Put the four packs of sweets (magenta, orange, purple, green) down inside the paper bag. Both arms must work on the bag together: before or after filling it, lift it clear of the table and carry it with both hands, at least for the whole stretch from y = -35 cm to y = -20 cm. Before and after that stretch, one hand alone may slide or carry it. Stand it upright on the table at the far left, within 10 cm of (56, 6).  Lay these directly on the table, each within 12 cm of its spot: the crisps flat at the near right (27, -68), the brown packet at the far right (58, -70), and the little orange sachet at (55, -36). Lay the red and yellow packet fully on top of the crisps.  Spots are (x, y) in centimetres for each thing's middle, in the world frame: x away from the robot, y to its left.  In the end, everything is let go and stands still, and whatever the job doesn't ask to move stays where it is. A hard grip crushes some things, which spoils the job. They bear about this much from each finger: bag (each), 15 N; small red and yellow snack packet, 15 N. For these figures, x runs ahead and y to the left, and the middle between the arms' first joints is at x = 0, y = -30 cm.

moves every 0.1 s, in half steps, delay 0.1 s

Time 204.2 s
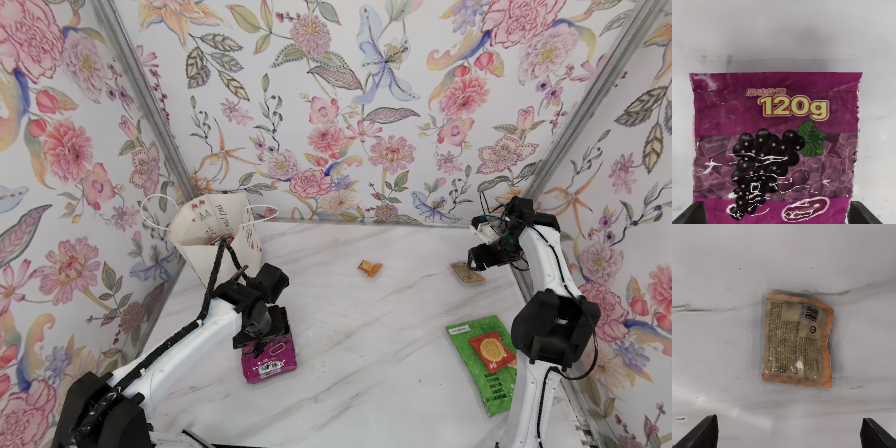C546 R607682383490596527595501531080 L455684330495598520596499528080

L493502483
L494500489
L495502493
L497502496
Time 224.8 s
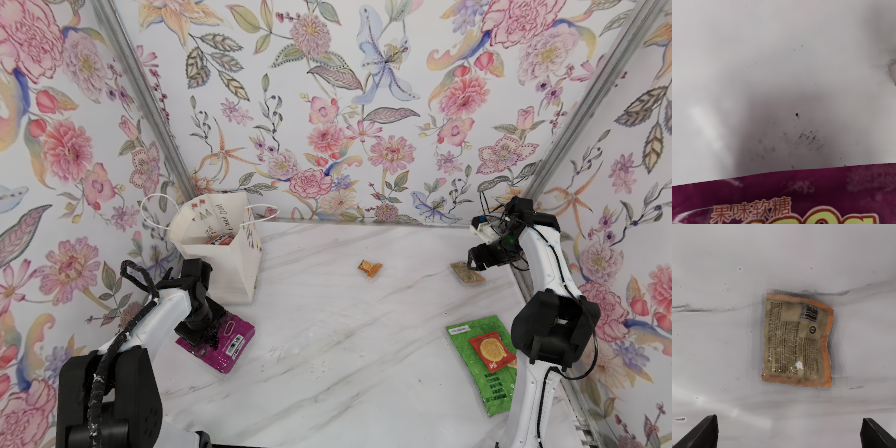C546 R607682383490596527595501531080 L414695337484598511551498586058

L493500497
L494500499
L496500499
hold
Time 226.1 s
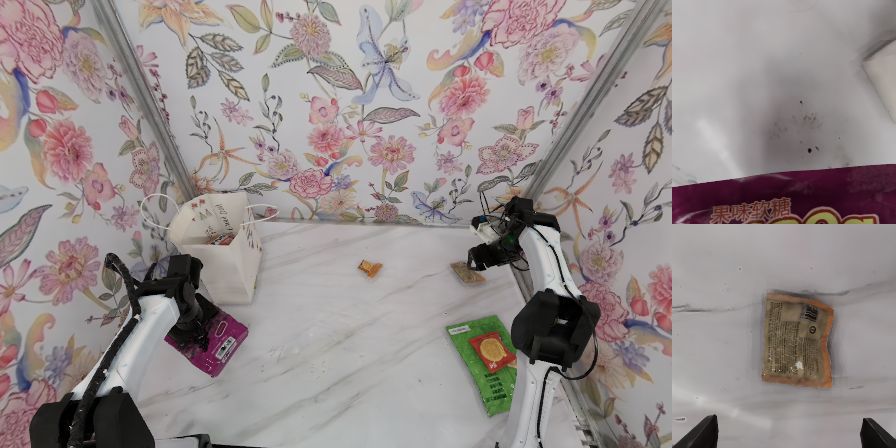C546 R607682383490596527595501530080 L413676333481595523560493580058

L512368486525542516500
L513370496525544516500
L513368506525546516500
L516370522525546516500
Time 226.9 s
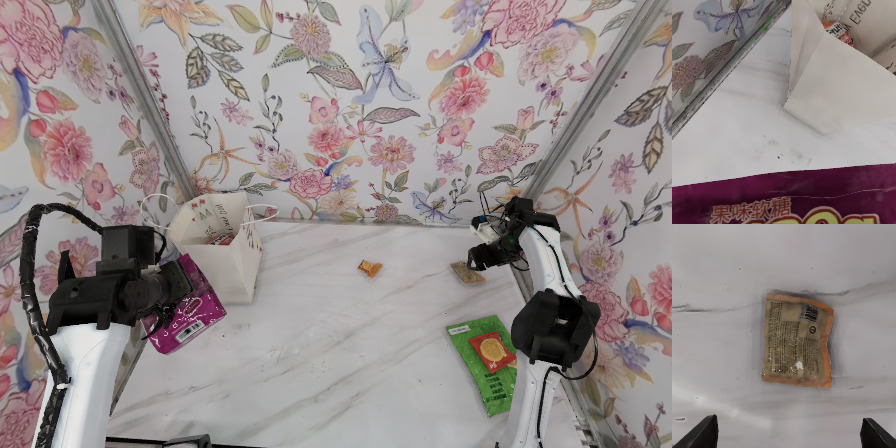C546 R607682383490596527595501530080 L414631337481578559588486546058

L519394598531548515500
L520396610533548514500
L521396620535548516500
L521402632540548517500
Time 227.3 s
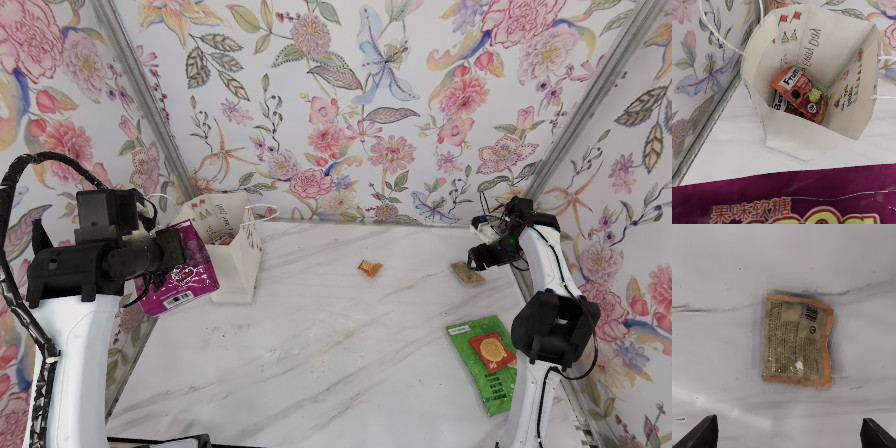C546 R607682383490596527595501530080 L415616350488570571596490527058

L523406640542548517500
L522424634537544516500
L520436626535538512500
L518446615532534511500
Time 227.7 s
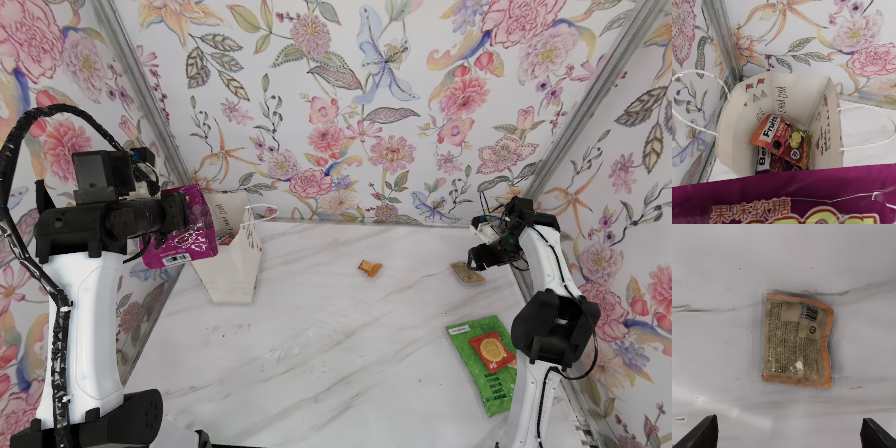C546 R607682383490596527595501530080 L416607368497560580600496507058

L516464611527524505500
L512476612523518504500
L511486608518512501500
L514488589516510499500
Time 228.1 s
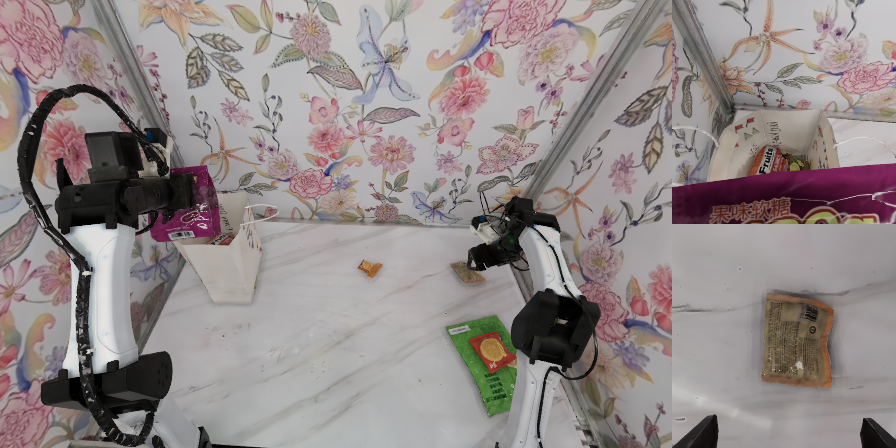C546 R607682383490596527595501530080 L416606383500556583600499501058

L515494573514510498500
L516496558514508498500
L518494554514508498500
L518494554514508498500
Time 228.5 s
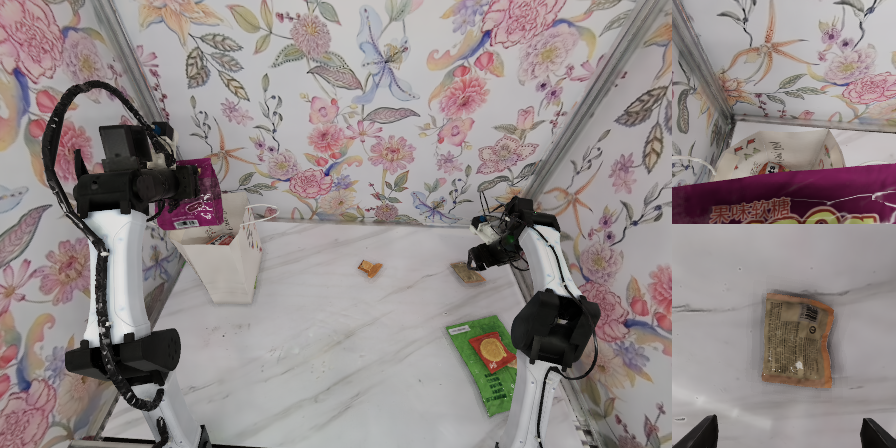C546 R607682383490596527595501530080 L415608390500556583600499501058

L516490556514508498500
L517490552514508498500
L518492546514508498500
L519498537510508498500
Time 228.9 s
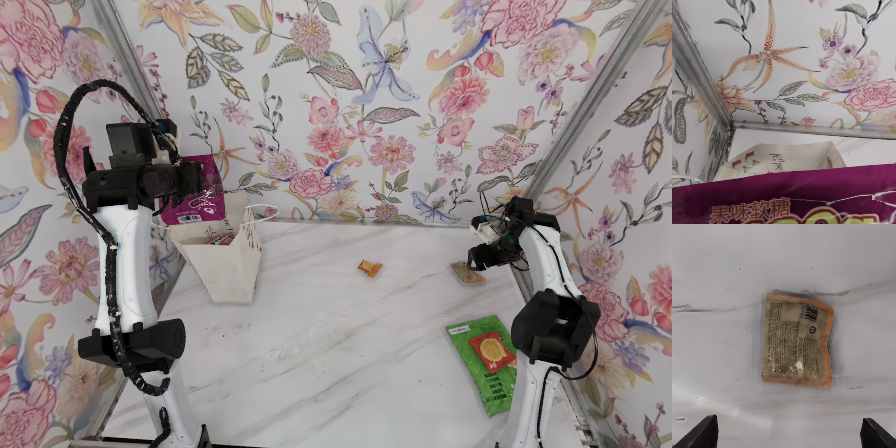C546 R607682383490596527595501530080 L414609394500554584600499500058

L519496539510508498500
L518498544510508498500
L517498538510508498500
L517500527508508497500
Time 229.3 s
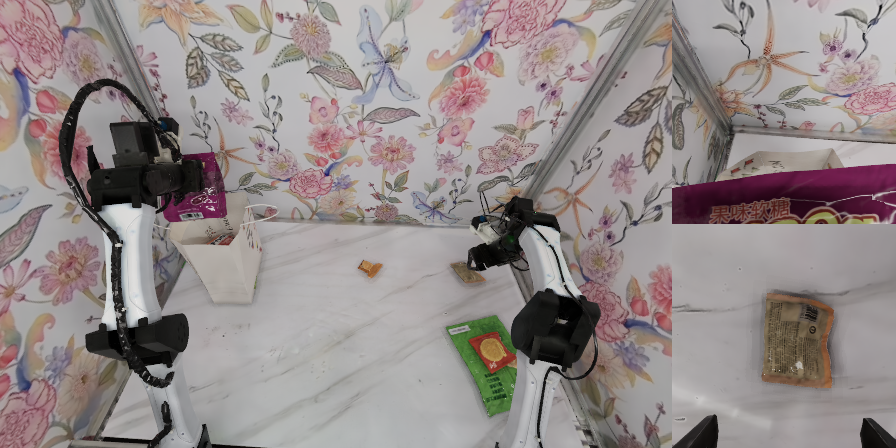C546 R607682383490596527595501530080 L414609397500553585600499500058

L518496523508508497500
L518492521508508497500
L518492521509508496500
L518492523510508498500
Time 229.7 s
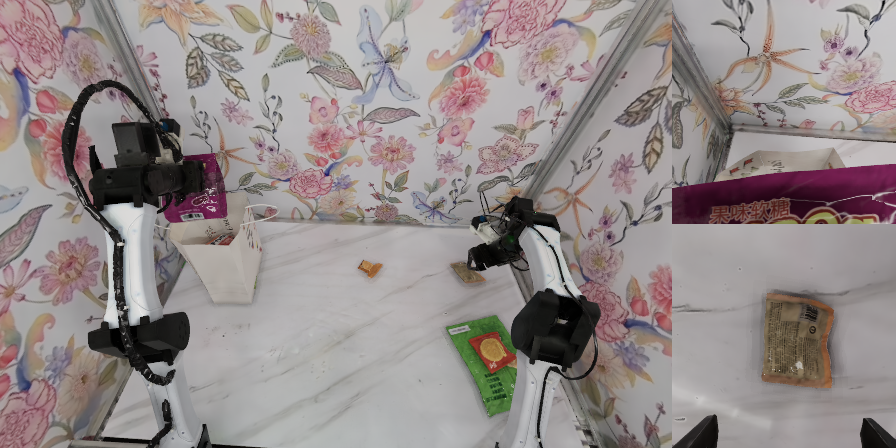C546 R607682383490596527595501530080 L415609397501554584600499500058

L518494521508506499500
L514478512512504498500
L510468508514502500500
L501476504510500500500
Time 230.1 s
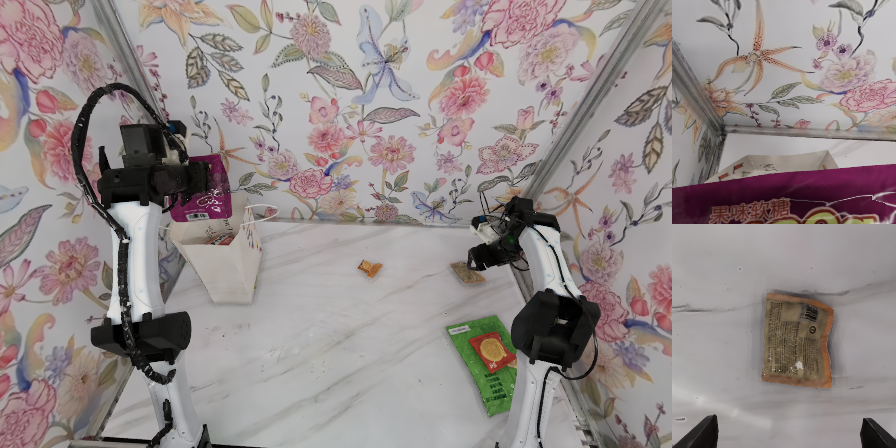C546 R607682383490596527595501530080 L417611400504553585600498497058

L499482496
L499488492
L501492492
L501494492
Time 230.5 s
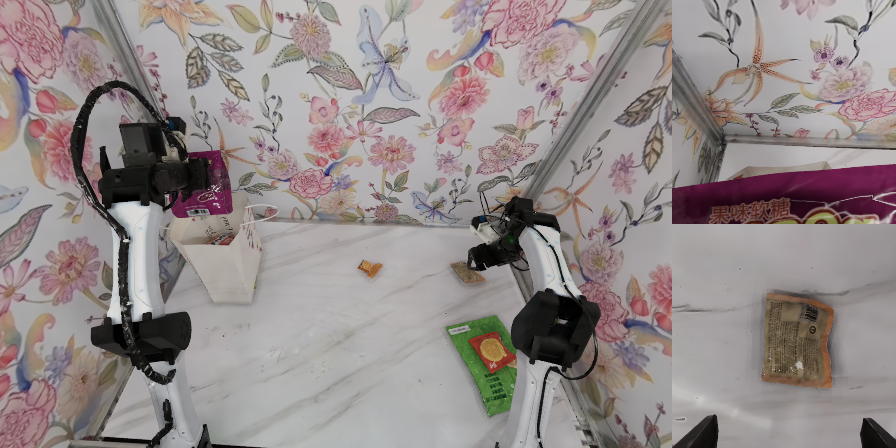C546 R607682383490596527595501530080 L417609401504550586600498497058

L499496494
L499500496
L500504498
L500504498
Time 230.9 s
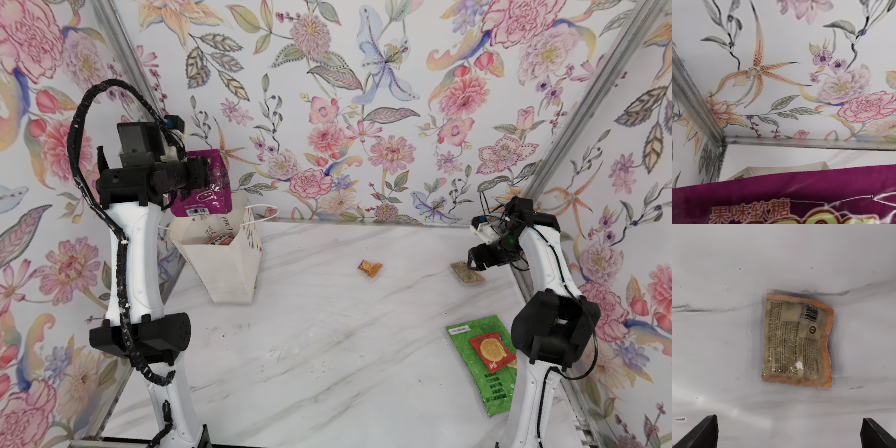C546 R607682383490596527595501530080 L417608400504550587600498497058

L500504498
L498504498
hold
hold
hold
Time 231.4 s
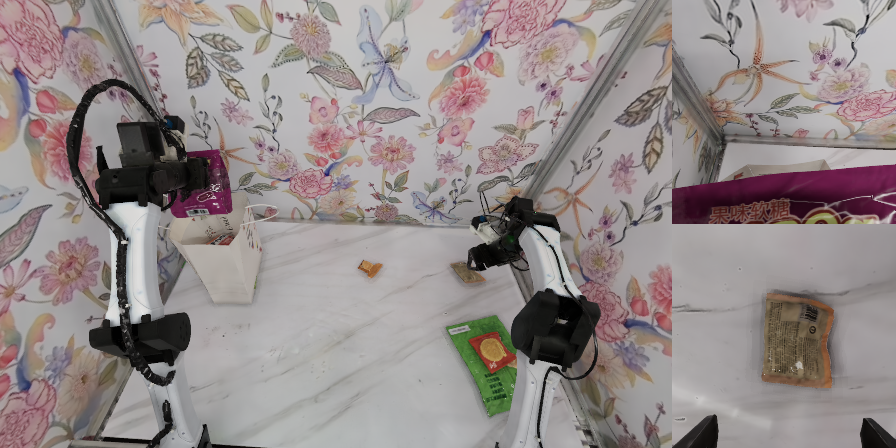C546 R607682383490596527595501530080 L417608400504550586600498497058

L498504502
L498504502
L495534507490500500500
L494564511480500500500
L494564511480502500500
L493586516473502499500
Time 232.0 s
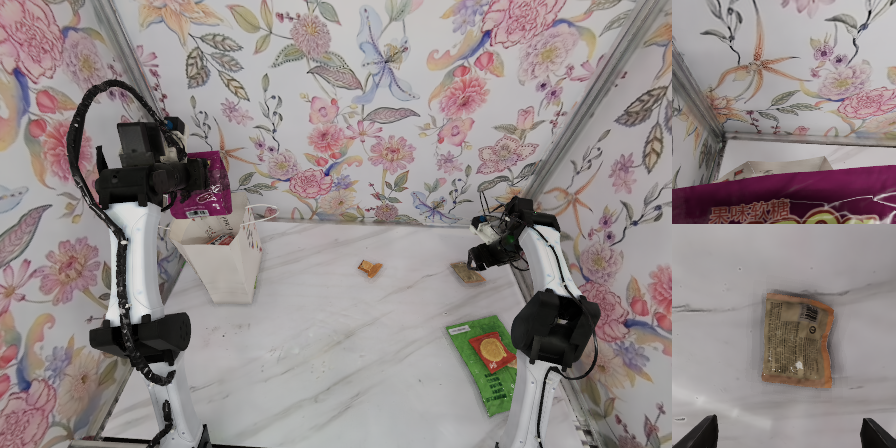C546 R607682383490596527595501530080 L417610400503553585600498497058

L495604517467502498500
L499618516467502498500
L499624516467502500500
L499624514469502499500
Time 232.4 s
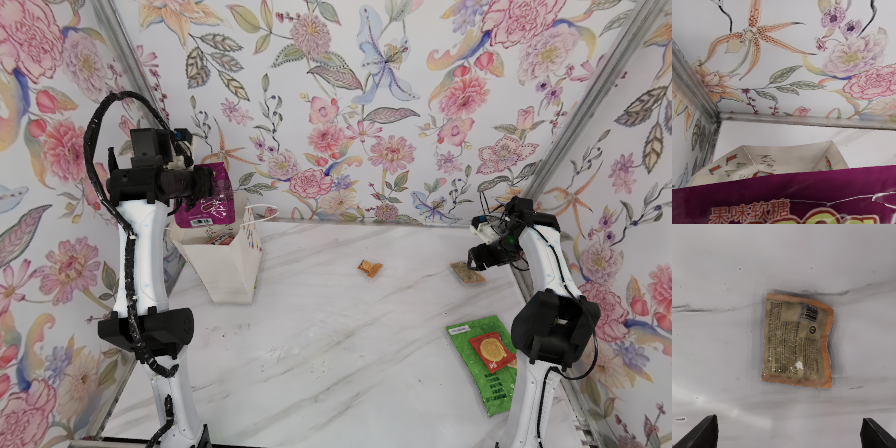C546 R607682383490596527595501530080 L417627401505567574600495498058

L499592514482502501500
L499544514
L502546510491502504500
L503550506484502503500
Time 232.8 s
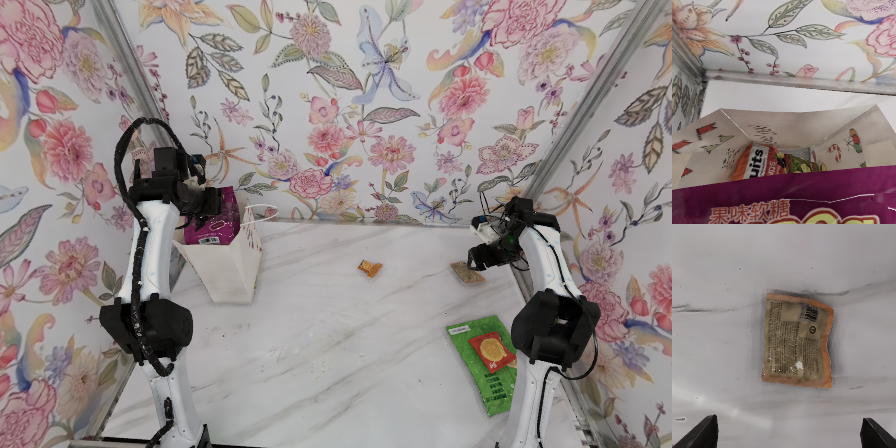C546 R607682383490596527595501530080 L416641402505575566600494499058

L505568503482504501500
L502594502478504500500
L502596498478502500500
L502586498478502502500
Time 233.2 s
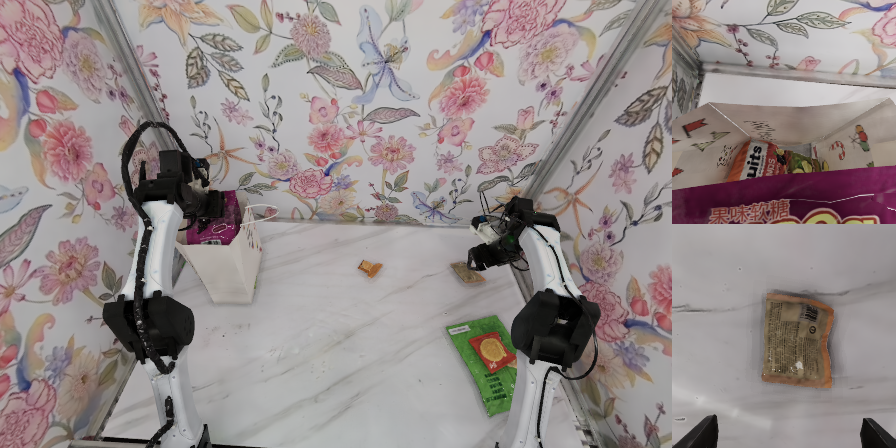C546 R607682383490596527595501530080 L417649402505580560600494500058

L501562504484504501500
L503550506488504502500
L503560504482504501500
L502562500478504500500
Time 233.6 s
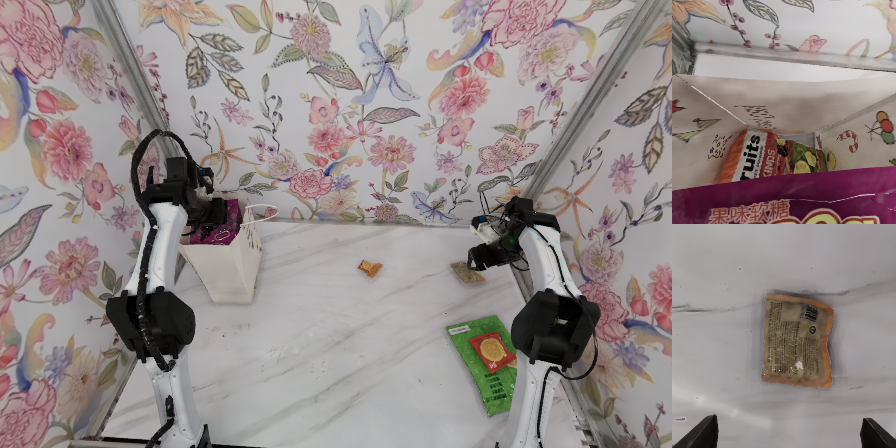C546 R607682383490596527595501530080 L417652402505581558600494500058

L502564498478504500500
L503562493478504500500
L504560487480504500500
L504554489486504500500
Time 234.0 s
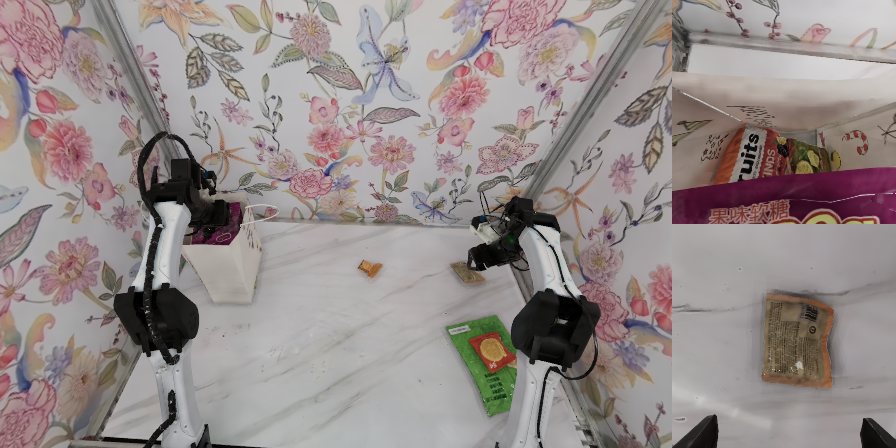C546 R607682383490596527595501530080 L417656403505584554600494500058

L504554489488504500500
L504554489490502500500
L503522493
L504500497
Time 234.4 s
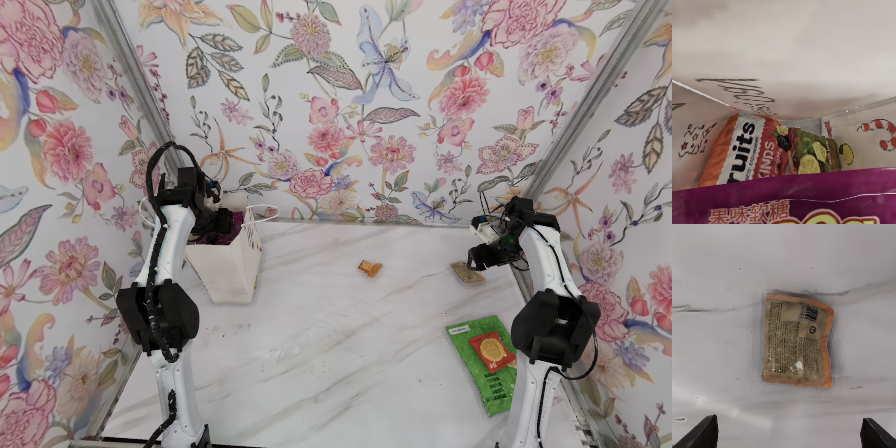C546 R607682383490596527595501530080 L417665401505588548600493501058

L504490497
L505494495
L505496491
L504498489
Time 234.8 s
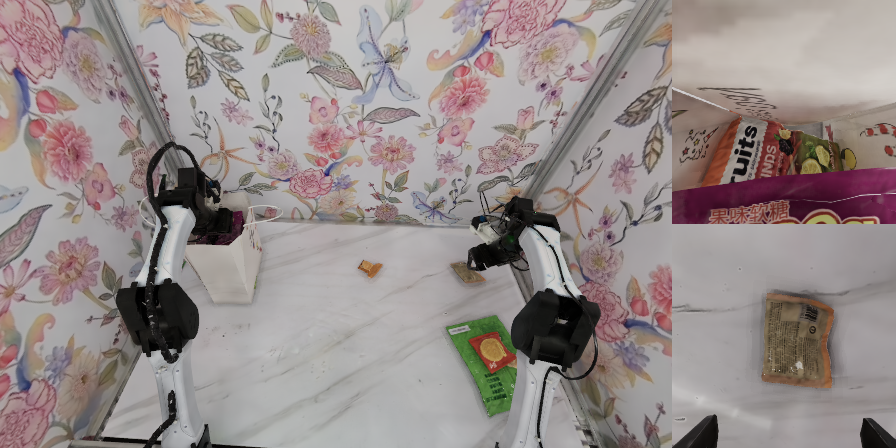C546 R607682383490596527595501530080 L417664402505587550600494500058

L505498491
L503498493
L504500497
L504502497
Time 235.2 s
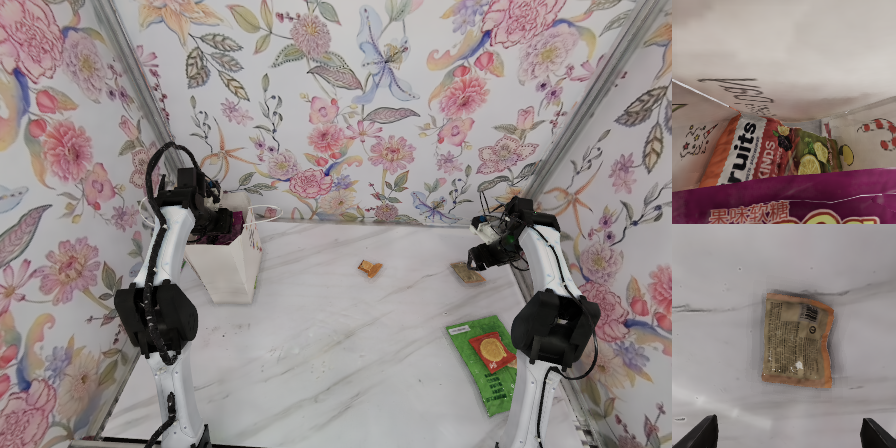C546 R607682383490596527595501530080 L417663402505586550600494500058

L502504498
L502502498
L502502498
hold
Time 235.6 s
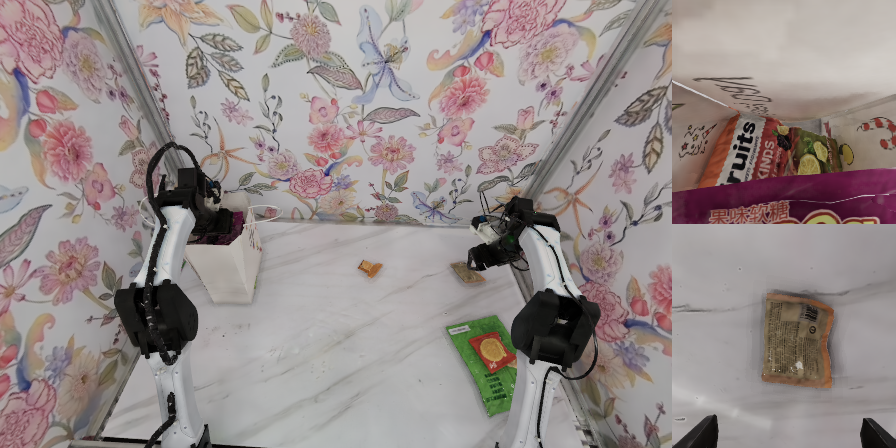C546 R607682383490596527595501530080 L417664401506587550600494499058

hold
L501510496506500499500
L499518494512500500500
L500514498512500500516
L497496519514500501516
L495488531514500501510
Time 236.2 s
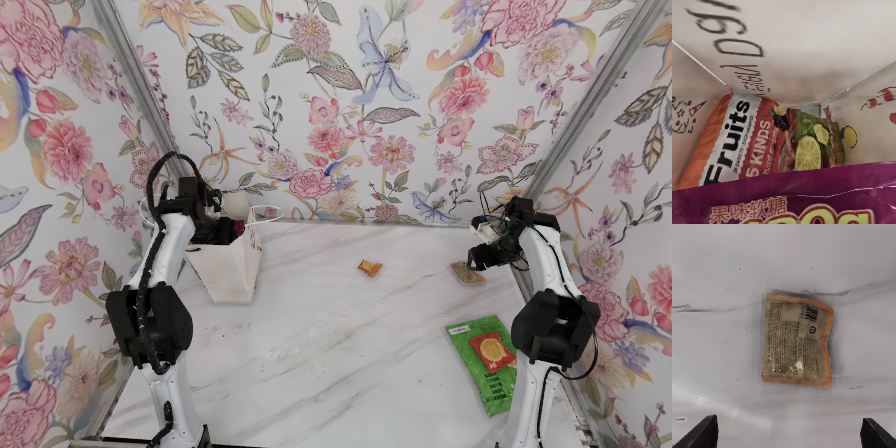C546 R607682383490596527595501530080 L418666398506586550600493499073

L494494523511500502500
L493498518506500501500
L495500515506498501500
L493470518509498503500
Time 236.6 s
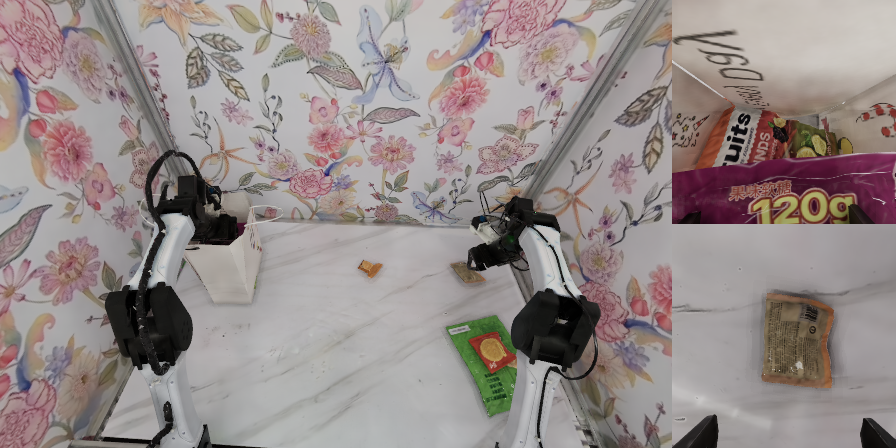C546 R607682383490596527595501530080 L418666399507585553600493499073

L493440518511500502500
L491404518514500501500
L492396512513500502500
L496418499510500500500
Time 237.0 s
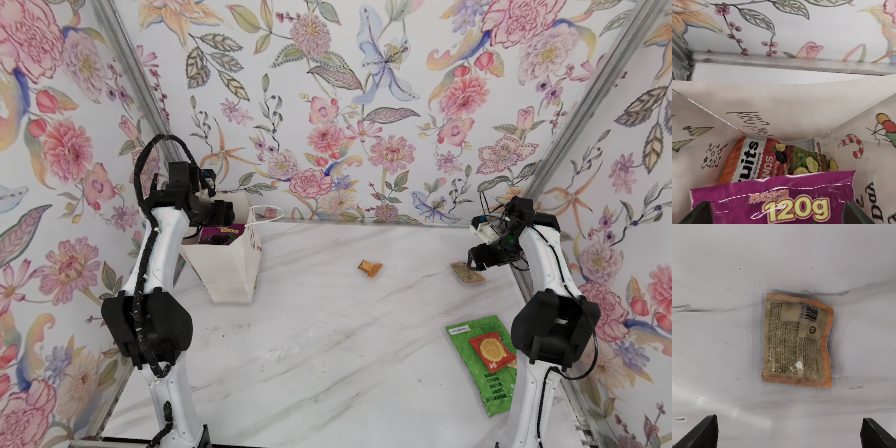C546 R607682383490596527595501530080 L417644404505574567600496497073

L496442489510500498500
L495446481506500497500
L493412475512498498500
L492374467526498499500
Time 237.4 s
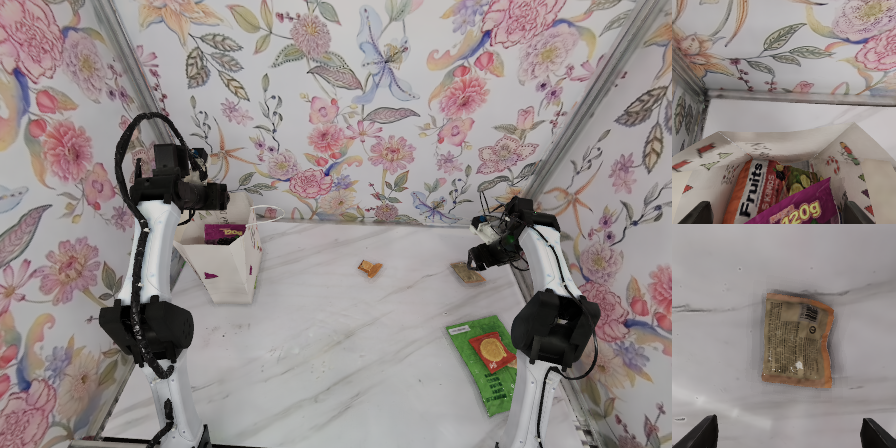C546 R607682383490596527595501530080 L418628403505565575600497496073

L491388463528498499500
L492466443502498498500
L490488433494498499500
L490498421489498498500
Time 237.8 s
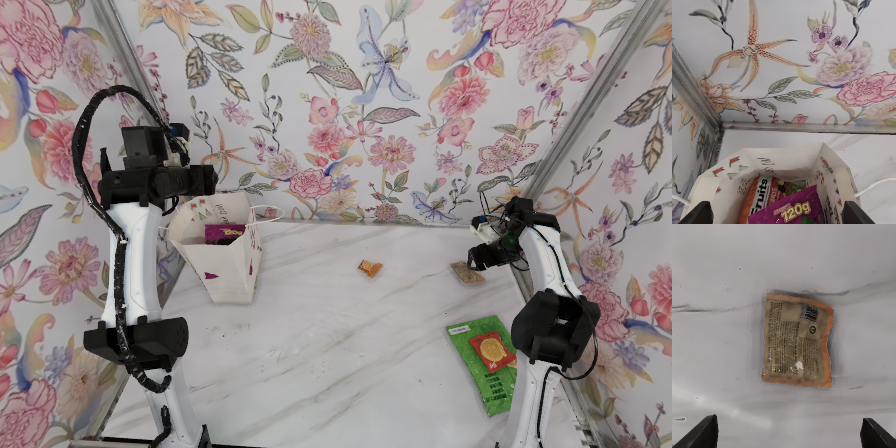C546 R607682383490596527595501530080 L418612395504556582600498496073

L492502443492498499500
L491512439488500500500
L492526434480500500500
L490542423473500499500
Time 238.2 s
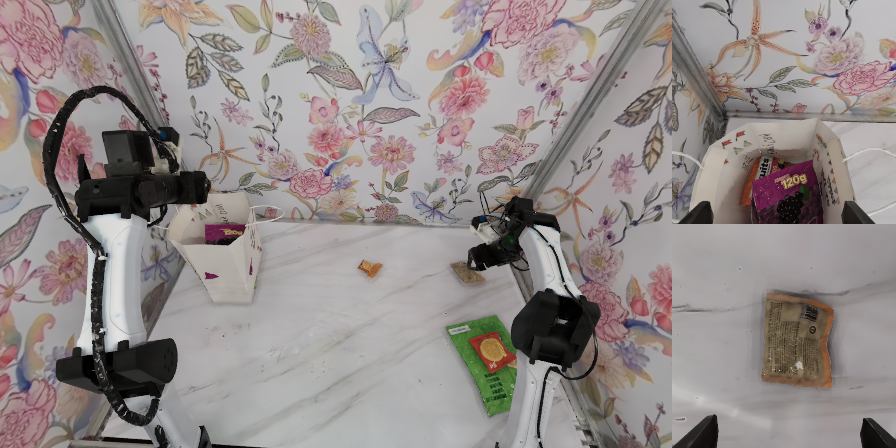C546 R607682383490596527595501530080 L418610384504558581600499496073

L490538433475498498500
L494538434475500498500
L496536444477500498500
L494540446475500498500
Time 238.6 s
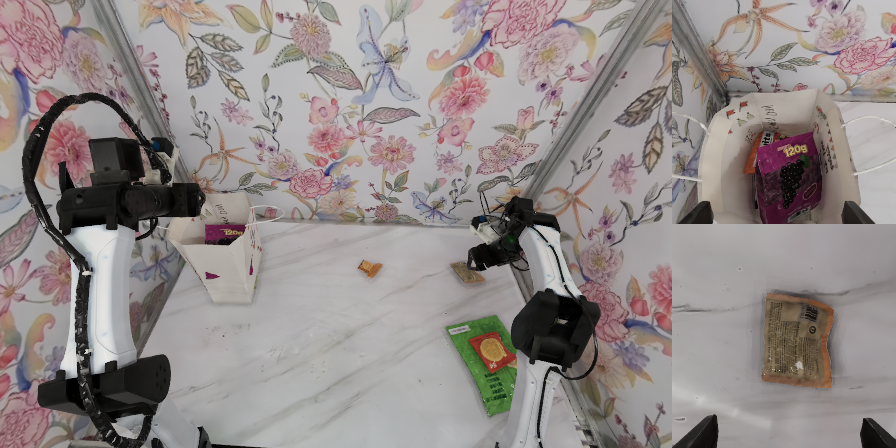C546 R607682383490596527595501530080 L417611375504563578600499496073

L494540452475500498500
L495538458479500498500
L496536464479498498500
L496532466481498497500
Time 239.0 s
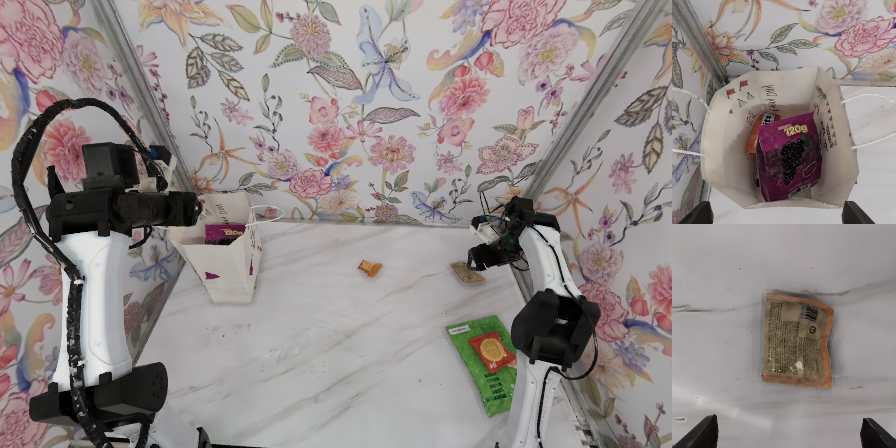C546 R607682383490596527595501530080 L417613369504567574600499496073

L495528470483498497500
L495526470486498499500
L494526468486498499500
L495526474486498499500
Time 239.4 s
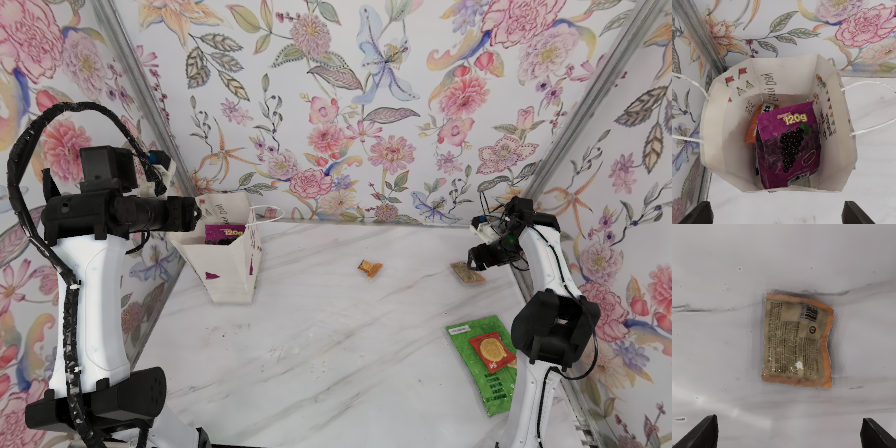C546 R607682383490596527595501530080 L417613366504569572600499496073

L495526483486498499500
L494528489485498497500
L492526491487498498500
L492524491487498498500
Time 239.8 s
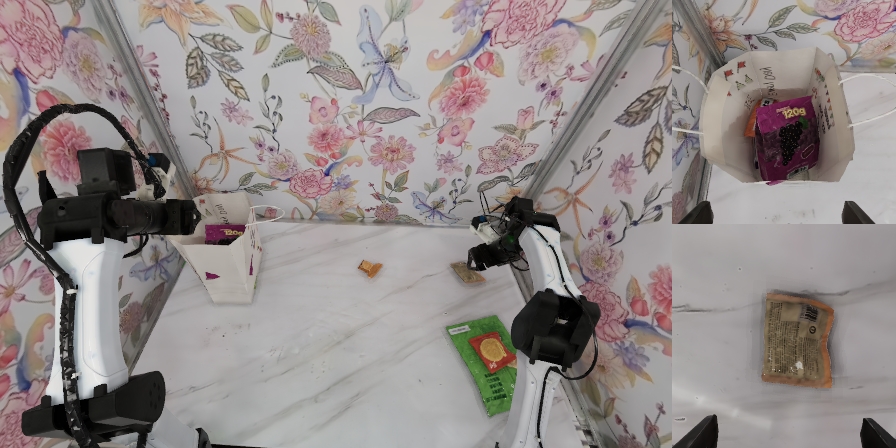C546 R607682383490596527595501530080 L417614365504570571600499495073

L493524493489498498500
L495522495489498498500
L496518499491500497500
L498516502494500499500
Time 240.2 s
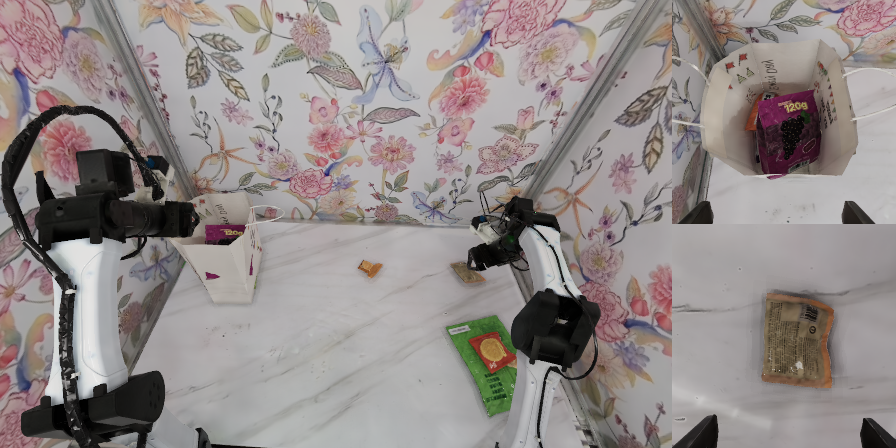C546 R607682383490596527595501530080 L416615363504572569600499496073

L499510504
L501504506
hold
hold
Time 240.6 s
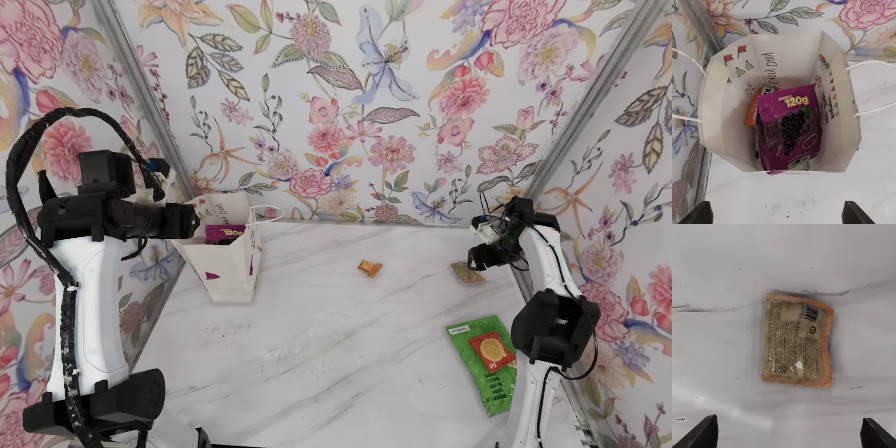C546 R607682383490596527595501530080 L416617364504574568600498496073

hold
hold
hold
hold
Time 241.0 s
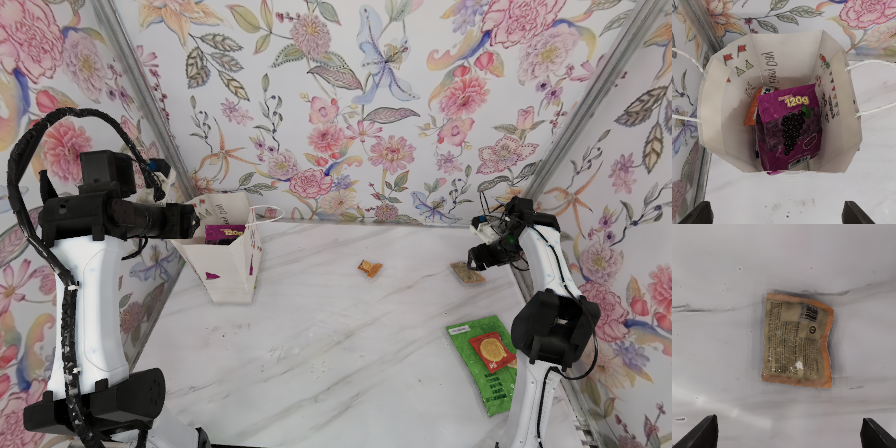C546 R607682383490596527595501530080 L416617364504574568600498496073

hold
hold
hold
hold
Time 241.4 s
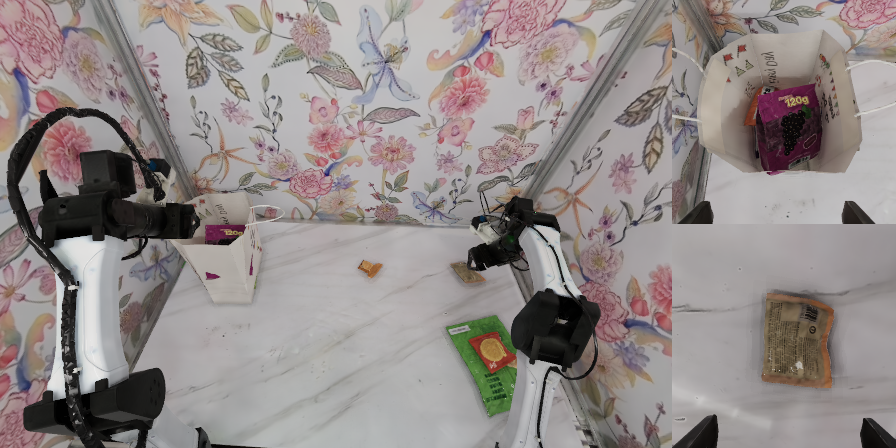C546 R607682383490596527595501530080 L416617364504574568600498496073

hold
hold
hold
hold
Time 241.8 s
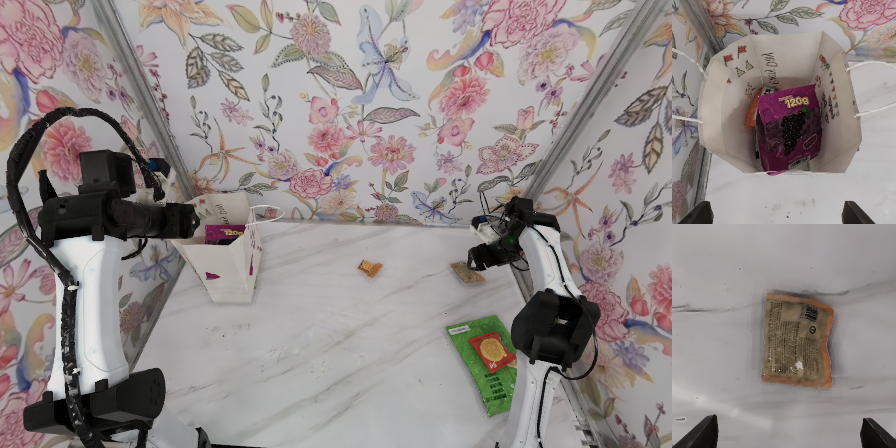C546 R607682383490596527595501530080 L416617364504573568600498496073

done
